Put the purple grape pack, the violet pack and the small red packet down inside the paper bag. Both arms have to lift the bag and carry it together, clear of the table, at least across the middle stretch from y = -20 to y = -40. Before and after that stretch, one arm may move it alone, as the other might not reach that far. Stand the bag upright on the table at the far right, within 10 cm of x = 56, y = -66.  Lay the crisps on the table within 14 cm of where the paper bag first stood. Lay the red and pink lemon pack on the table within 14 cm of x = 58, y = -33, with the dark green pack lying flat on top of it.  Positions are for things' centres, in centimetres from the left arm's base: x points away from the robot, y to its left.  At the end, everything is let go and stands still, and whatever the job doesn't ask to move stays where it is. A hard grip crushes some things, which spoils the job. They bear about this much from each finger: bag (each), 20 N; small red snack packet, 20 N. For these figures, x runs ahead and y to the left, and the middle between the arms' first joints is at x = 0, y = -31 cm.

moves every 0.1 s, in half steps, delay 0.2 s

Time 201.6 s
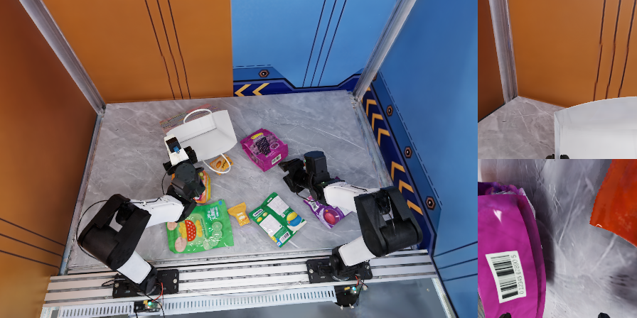C559 R539723376452567557537574444054 L443678382451495587587498549003

R488442535524500506500
R491454525520500504500
R495468513514500503500
R498478508508500502500
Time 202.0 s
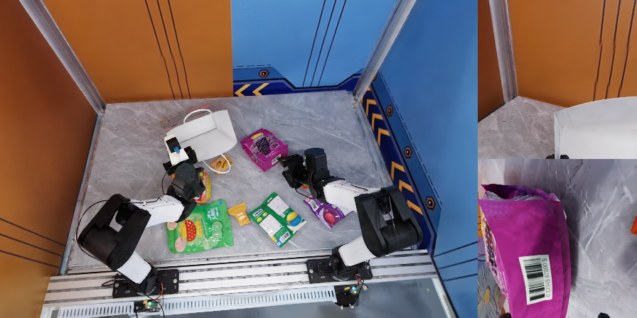C559 R537718380451561562535579450054 L443678382451495587587498549003

R498490504
hold
hold
R501504498
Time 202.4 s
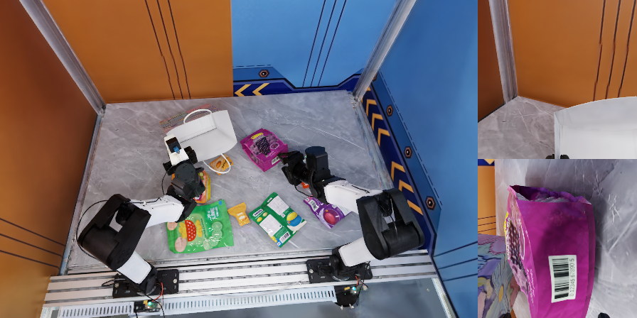C559 R537714381450558565535582454054 L443678382451495587587498549003

R501504498
R501504498
R501504498
R501504498
R501504498
R501504498
R501504498
R501504498
R501504498
R501504498
hold
R495518518
R486532538
R484538543
R482530538
R481514531508498502500
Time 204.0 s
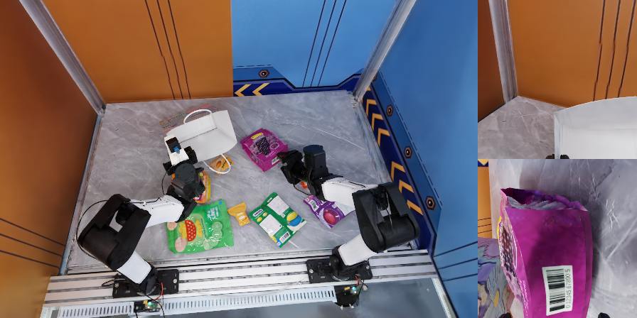C559 R536720385451561562535579451054 L443678382451495587587499549003

R479508530508498502500
R478512529508498502500
R480516525
R485512519
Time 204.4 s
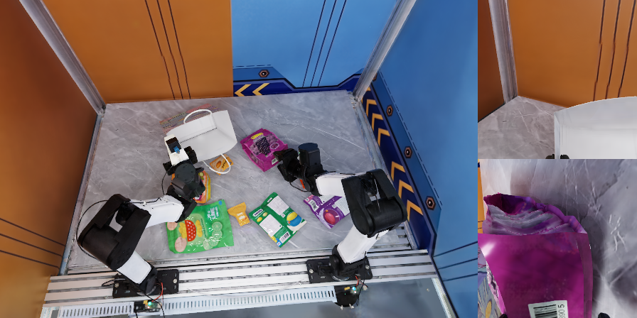C559 R534723389450560563536580452054 L443678382451495587587499549003

R493506512
R497498510
R496500507
R497500505502502501460
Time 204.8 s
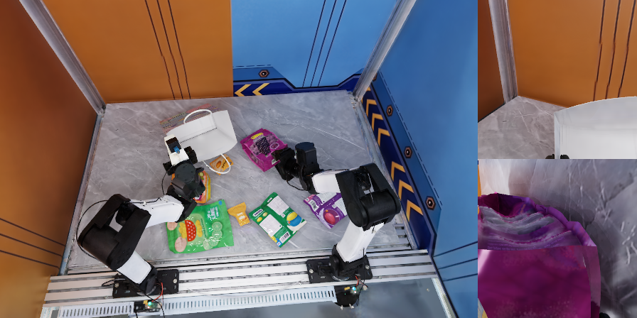C559 R532724390449559563536581453054 L443679382451495587587499549003

R498502504502502501460
R498504504500502500473
R499504502500502500494
hold
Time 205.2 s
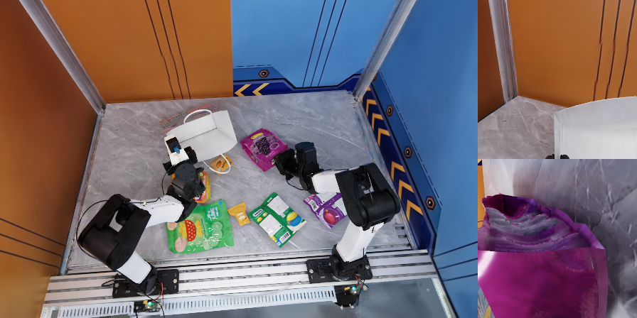C559 R532724391449558564535581454013 L443679382451495587587499549003

hold
hold
hold
hold
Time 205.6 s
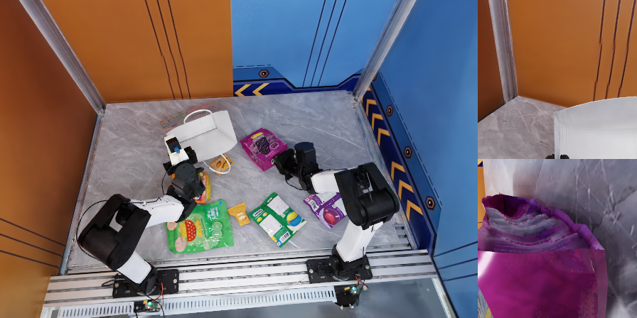C559 R532724391450558564535581454012 L443679382451495587587499549003

hold
R501466498
R501432498
R501398498
R500370500
R496396503505498503500
R499440497
